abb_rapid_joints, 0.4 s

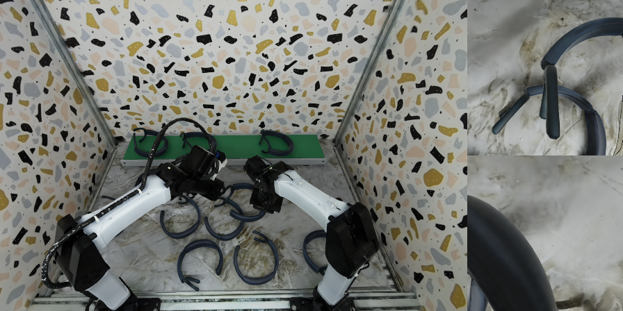R joints 34 99 81 -67 4 51, 289 -137 123, 14 -2 -99, -32 -95 -3, 20. L joints -40 94 85 -46 3 -9, 320 28 207, 42 -41 -81, -56 -82 12, 40. Camera -144 -25 876, 68 0 -74, -1 -100 0
T_ROB_R: MoveAbsJ [33.7,98.5,80.8,-66.5,4.5,50.9], vmax, fine, tool0;
T_ROB_R: g_MoveTo 19.8;
T_ROB_L: MoveAbsJ [-40.0,93.6,84.8,-46.3,2.7,-8.5], vmax, fine, tool0;
T_ROB_L: g_MoveTo 40.0;

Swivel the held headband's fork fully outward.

T_ROB_R: MoveAbsJ [33.8,98.5,80.9,-66.5,4.5,50.9], vmax, fine, tool0;
T_ROB_R: g_MoveTo 0.0;
T_ROB_L: MoveAbsJ [-40.5,98.5,84.8,-41.4,3.3,-8.6], vmax, fine, tool0;
T_ROB_L: g_MoveTo 40.1;
